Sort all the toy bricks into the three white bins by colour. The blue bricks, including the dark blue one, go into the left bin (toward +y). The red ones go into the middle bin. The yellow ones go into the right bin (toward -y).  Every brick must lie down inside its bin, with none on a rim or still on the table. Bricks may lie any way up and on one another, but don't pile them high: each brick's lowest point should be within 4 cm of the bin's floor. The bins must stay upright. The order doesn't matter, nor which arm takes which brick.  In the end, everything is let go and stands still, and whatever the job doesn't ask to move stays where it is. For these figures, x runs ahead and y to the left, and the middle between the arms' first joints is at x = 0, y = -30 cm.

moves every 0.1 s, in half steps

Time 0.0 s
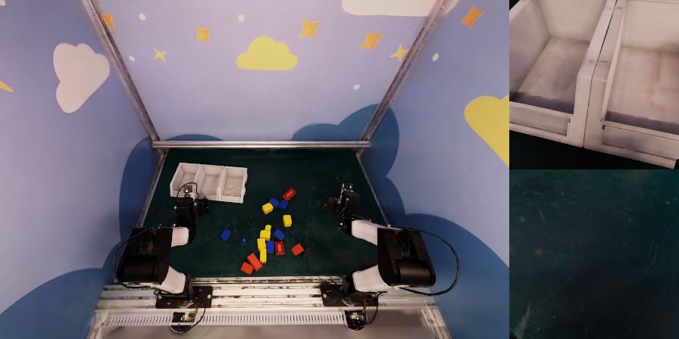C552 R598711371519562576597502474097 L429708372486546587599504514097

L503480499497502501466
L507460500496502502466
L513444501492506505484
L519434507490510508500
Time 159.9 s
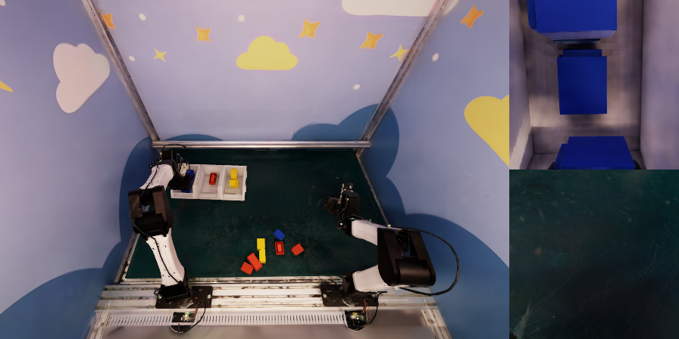C552 R598711371519562576597502474097 L414712390502596529600500494042

L489514514509498501490
L490522508
L492524505
L493518507
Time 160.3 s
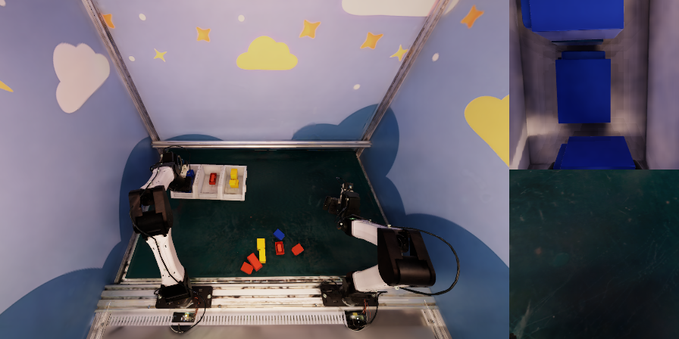C552 R598711371519562576597502474097 L414715390502595530600500494042

L492514509
L493516507
L491516506
L492512505
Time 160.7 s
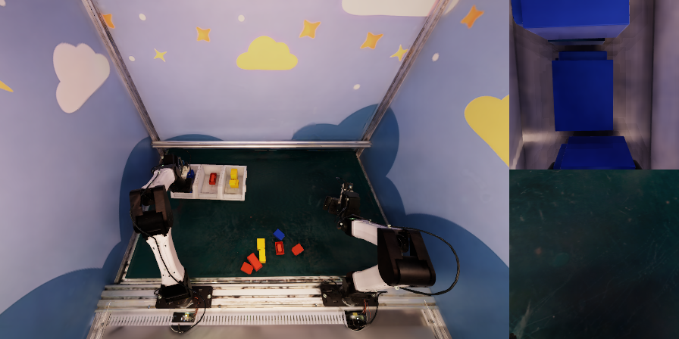C552 R598711371519562576597502474097 L414717390502595530600500494042

L491506506
L493502507
L493500507
L492500505
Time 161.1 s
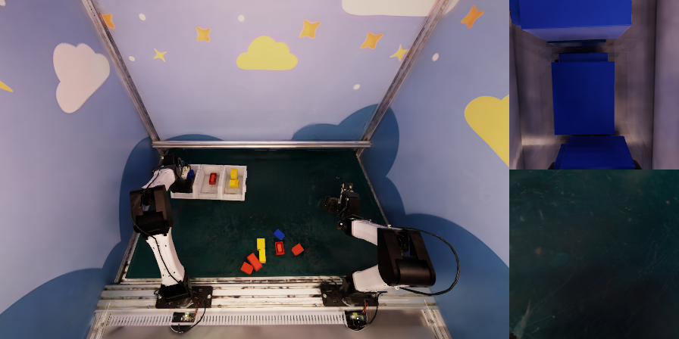C552 R598711371519562576597502474097 L414718391501595531600500494042

L492500505
L493500503
L496500502
hold
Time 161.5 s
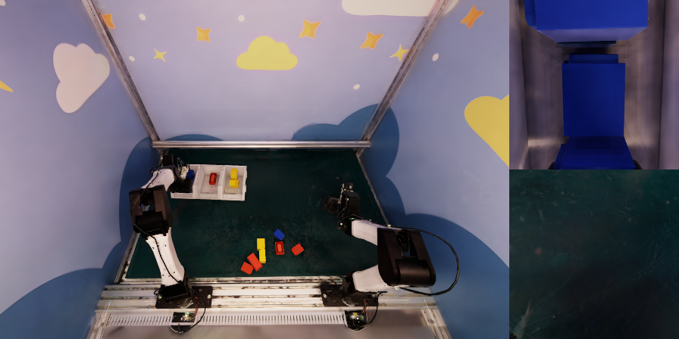C552 R598711371519562576597502474097 L413718391501595531600501495042

hold
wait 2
L502498501500500500514
L502496501500500500509
L501472491500500500508
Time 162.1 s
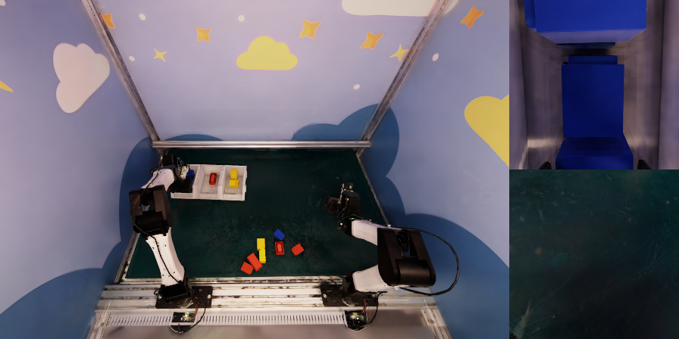C552 R598711371519562576597502474097 L413718391501595532600500495051

L500446481
L500404467
L499362457
L511338448
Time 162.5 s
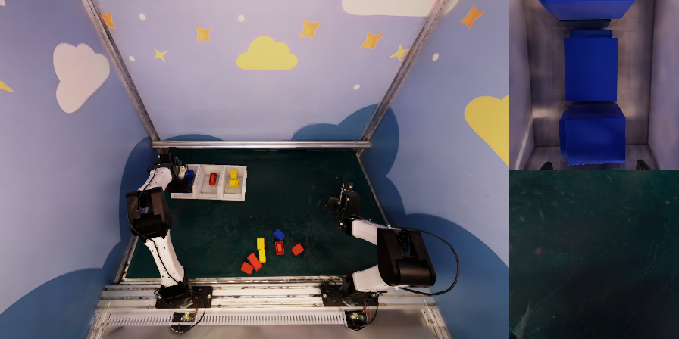C552 R598711371519562576597502474097 L413710387502596529600499496050

L524338442505498503500
L544378433
L556416429
L566448428494496501500
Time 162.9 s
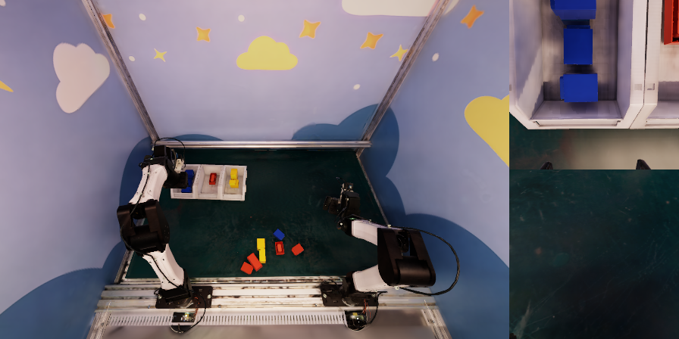C552 R598711371519562576597502474097 L418692380502594533600499497050

L570466426494494501500
L566476428493492503500
L565478434498492503500
L563482438500492504500
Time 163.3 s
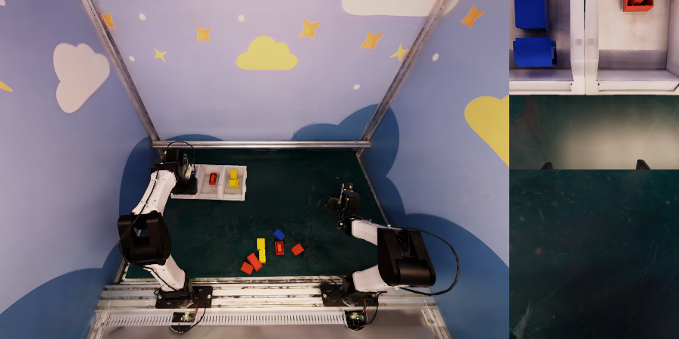C552 R598711371519562576597502474097 L431691370503596529600498498050

L563486438500490504500
L561488444501490506500
L562492447501490506500
L561496448504488505500
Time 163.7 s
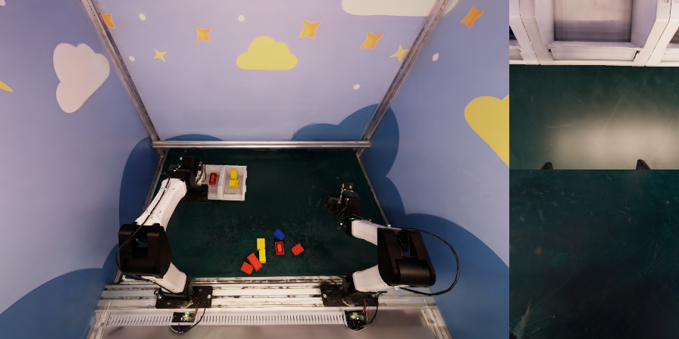C552 R598711371519562576597502474097 L443692361503596527600498498050

L560496450504488505500
L559496452504488505500
L558494456507488504500
L556496455507486504500
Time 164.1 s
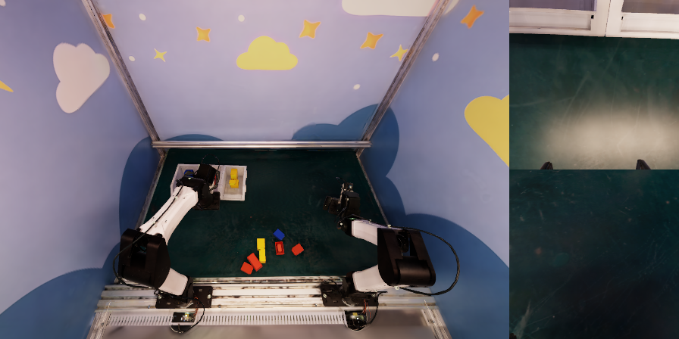C552 R598711371519562576597502474097 L455694354502597526600498500050

L555498454507486504500
L555498457507486504500
L555498457507486504500
L554498458507486504500
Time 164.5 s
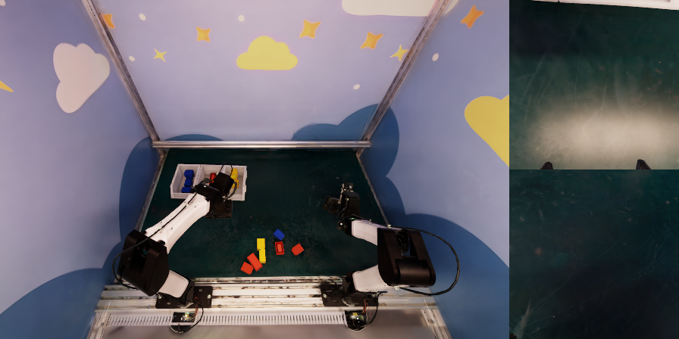C552 R598711371519562576597502474097 L468697346501597525600499502050

L553498457507486504500
L551500456507484504500
L551504456504484505500
L551508456504484505500
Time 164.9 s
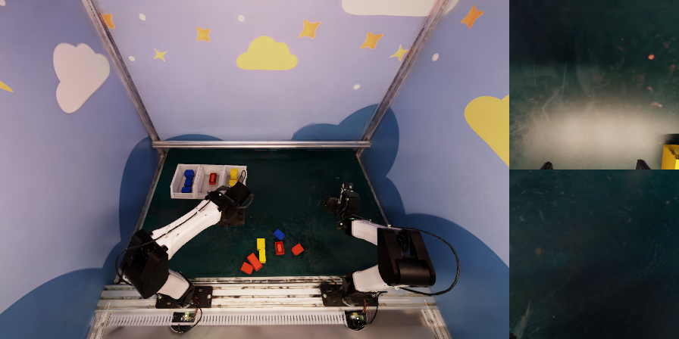C552 R598711371519562576597502474097 L479698339501596526600498504050

L551512456503486507500
L551512456502486508500
L552508459503486507500
L554502463506486506500
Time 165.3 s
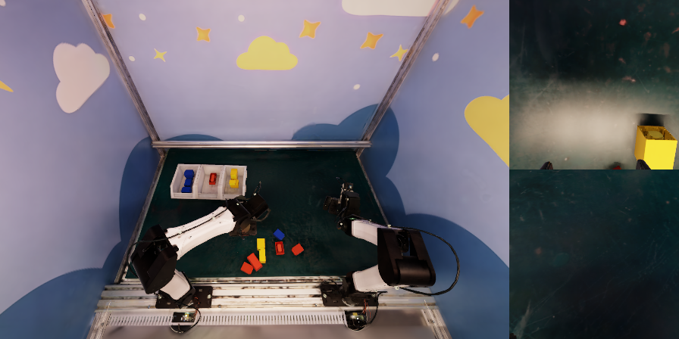C552 R598711371519562576597502474097 L491702331500597524600499507050

L556498464506486506500
L533494478506488506500
L526496481506488506500
L522494481505490508500
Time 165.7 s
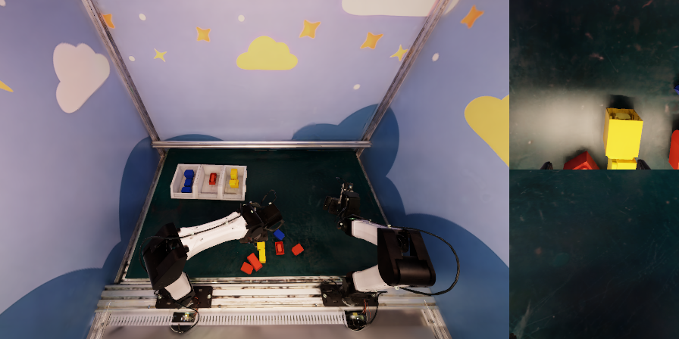C552 R598711371519562576597502474097 L499703326499597524599498510050

L524494480505492508500
L515494483505494508500
L507494488505494508500
L504492490506494509500
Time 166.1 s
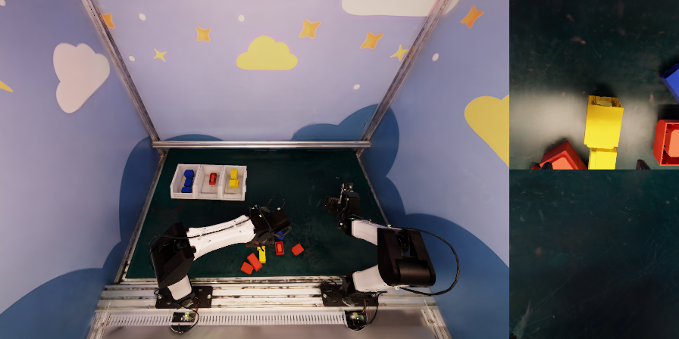C552 R598711371519562576597502474097 L505704322499597524599498512050

L505492492506496509500
L504492490506498509500
L503492492505498508500
L501492494505498508500
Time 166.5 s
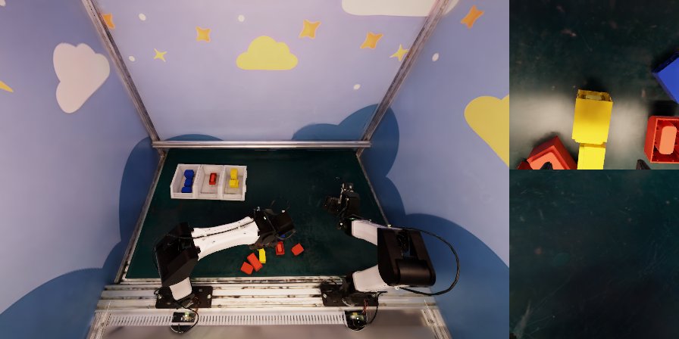C552 R598711371519562576597502474097 L507705321499597524599498514050

L501492494504498509500
L500492493505498510500
L496490495505500510500
L489490498506500509500
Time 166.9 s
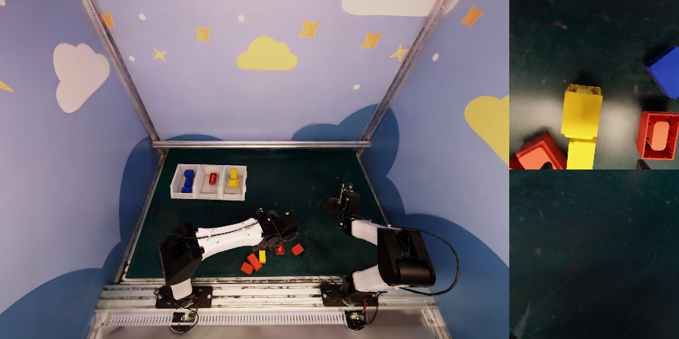C552 R598711371519562576597502474097 L510705320499597524599498514050

L486488500506500509500
L485488502506500509500
L485488502506500509500
L485488502506500509500
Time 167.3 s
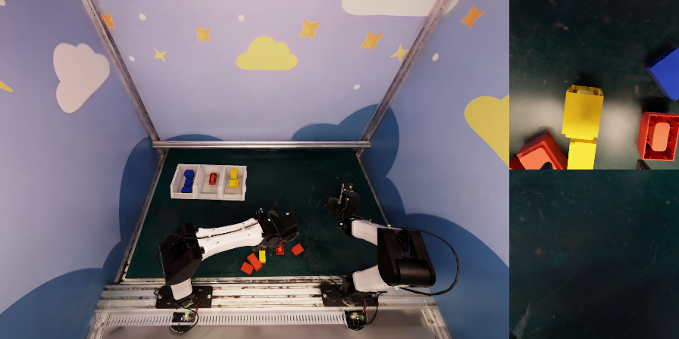C552 R598711371519562576597502474097 L509705320498597525599499515050

L489488503505500508500
L492490502
L494494501
hold
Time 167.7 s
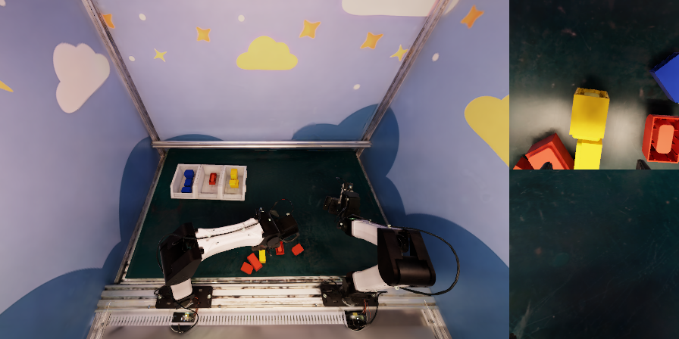C552 R598711371519562576597502474097 L508704320495596527599501515050

hold
hold
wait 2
L498518503499514497500
L494536506499528497500
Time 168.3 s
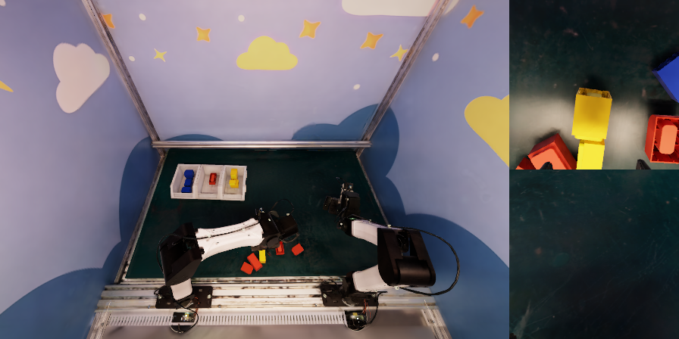C552 R598711371519562576597502474097 L507705320494596527599502513050

L492552509498528499500
L501550513499524497500
L511536516500516493500
L512536515500510493500
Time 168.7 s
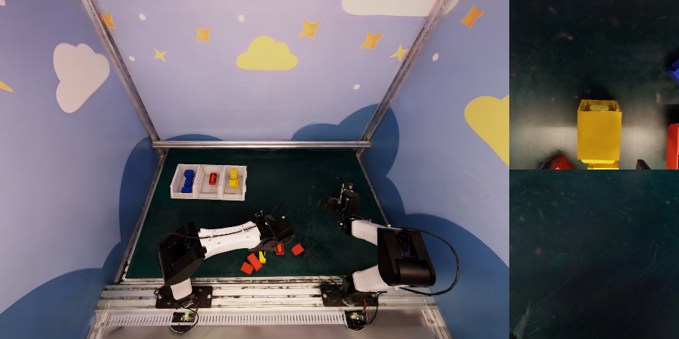C552 R598711371519562576597502474097 L506711321497596528600503503050

L507538511498508496500
L504540509497506498500
L503540507496504500500
L500538504496504500500
